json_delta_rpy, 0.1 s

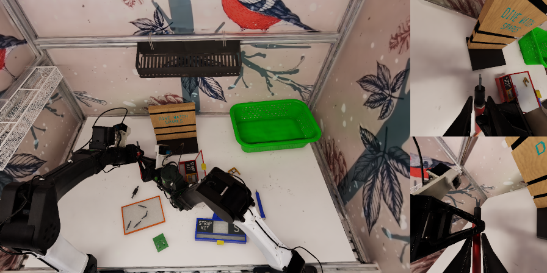R 400 188 114, 67 74 4, 59 -51 -63, 13. L 419 200 127, 56 -42 -71, -13 -90 42, 24. Camera -116 -58 876, 63 0 -77, -2 -100 -1

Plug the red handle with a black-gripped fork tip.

{"right": {"position": {"x": 1.0, "y": -3.1, "z": -0.2}, "rotation": {"roll": -0.6, "pitch": 0.3, "yaw": -0.5}, "grip": 0.00}, "left": {"position": {"x": -5.3, "y": 2.8, "z": 8.7}, "rotation": {"roll": 0.3, "pitch": -0.6, "yaw": -0.1}, "grip": 0.30}}
